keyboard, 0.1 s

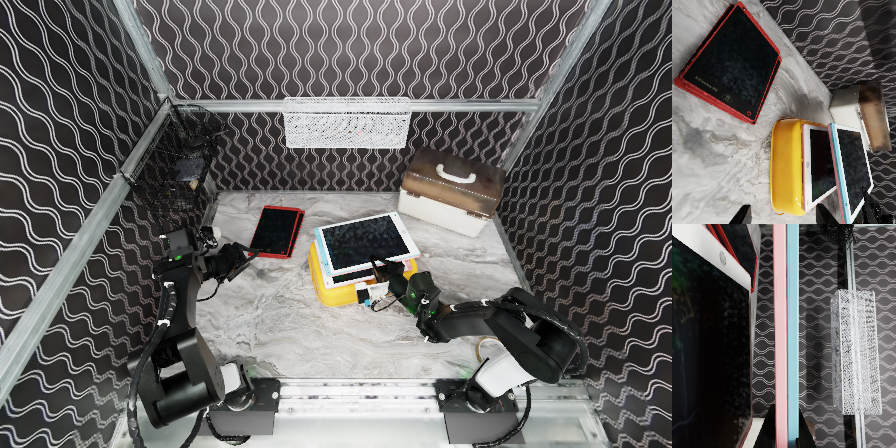R 110 725 441, -57 10 82, -4 -100 9, 10. L -243 699 431, 57 59 57, 62 -76 18, 49. Camera 882, 0 78 62, 100 0 0

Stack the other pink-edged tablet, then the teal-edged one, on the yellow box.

R> f2 x10
